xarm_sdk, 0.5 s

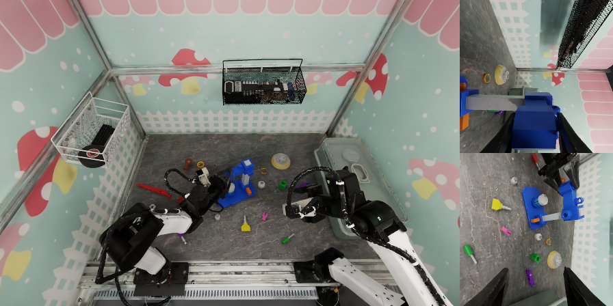R 177 -172 268, 48 54 -70, 77 12 62, 61. L 329 44 192, 80 -60 1, 0 2 100, 43. Camera -115 47 883, 63 -1 -78, -1 -100 0
right.set_servo_cartesian([176.5, -172.4, 267.8, 138.2, -21.0, 116.6])
right.set_gripper_position(560)
left.set_servo_cartesian([329.2, 44.1, 192.3, 89.7, 0.9, 53.0])
left.set_gripper_position(392)

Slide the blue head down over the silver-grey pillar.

right.set_servo_cartesian([176.6, -172.6, 267.6, 138.2, -21.0, 116.6])
right.set_gripper_position(561)
left.set_servo_cartesian([327.0, 46.0, 222.8, 83.4, 1.6, 52.8])
left.set_gripper_position(289)
